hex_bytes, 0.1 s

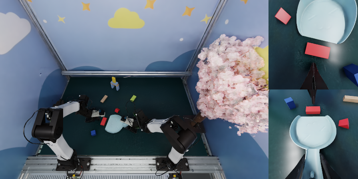R -48 867 325, -71 69 15, 23 2 97, 32. L -267 872 379, 48 88 0, 0 -1 -100, 0. Camera 894, 1 79 61, 100 -1 0

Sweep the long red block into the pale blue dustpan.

800800800800800800FFF800800800800800800FFF
